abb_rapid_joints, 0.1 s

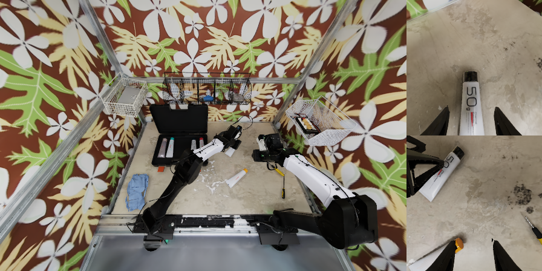R joints 7 78 55 -38 1 7, 329 -260 135, 48 5 -88, 2 -100 -5, 43. L joints -44 148 127 -22 2 -6, 476 -168 77, 50 -53 -69, -67 -74 9, 55. Camera -45 63 797, 63 0 -78, 0 -100 0
T_ROB_R: MoveAbsJ [7.4,77.8,55.0,-37.7,0.8,6.7], vmax, fine, tool0;
T_ROB_R: g_MoveTo 43.4;
T_ROB_L: MoveAbsJ [-44.2,147.6,127.0,-22.2,2.0,-5.8], vmax, fine, tool0;
T_ROB_L: g_MoveTo 55.3;

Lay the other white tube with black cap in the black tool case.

T_ROB_R: g_MoveTo 43.6;
T_ROB_L: MoveAbsJ [-44.3,153.6,131.7,-20.8,1.9,-5.9], vmax, fine, tool0;
T_ROB_L: g_MoveTo 55.5;
